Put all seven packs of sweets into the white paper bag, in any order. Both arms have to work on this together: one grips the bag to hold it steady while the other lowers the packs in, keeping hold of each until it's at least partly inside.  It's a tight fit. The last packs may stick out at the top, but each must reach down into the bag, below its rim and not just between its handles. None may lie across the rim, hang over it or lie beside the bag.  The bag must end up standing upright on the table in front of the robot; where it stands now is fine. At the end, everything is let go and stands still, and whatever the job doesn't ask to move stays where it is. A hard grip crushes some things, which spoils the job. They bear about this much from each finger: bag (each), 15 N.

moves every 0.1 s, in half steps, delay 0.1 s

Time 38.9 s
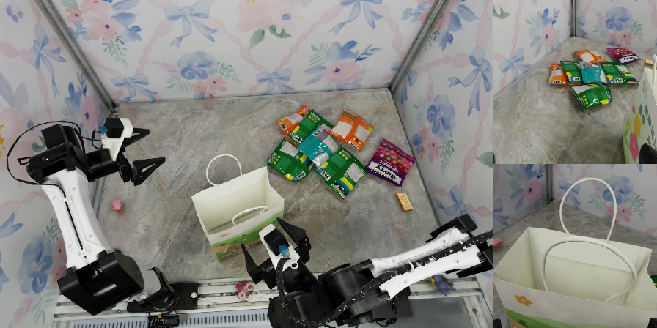C561 R501658298446526580582493557092 L440650348582524552554499416092

R506466508503506514500
R506468508503506514500
R506476506503506512500
R508482504502504508500
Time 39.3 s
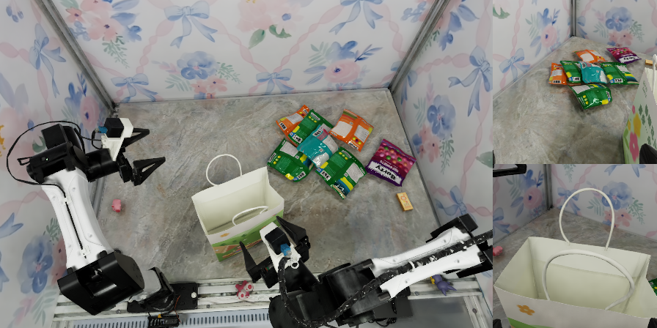C561 R501655298447523581583496556092 L440650348582524552554499416092

R508488504
R506492502
R502496500
hold
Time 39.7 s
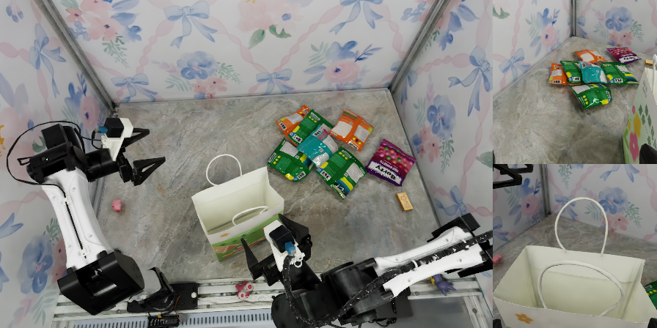C561 R502653299447521582584498554092 L440650348582524552554499416092

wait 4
R498504498
R498504498
R498504498
R498504498
R498506498
R498506498
R498506498
R498504498
R498504498
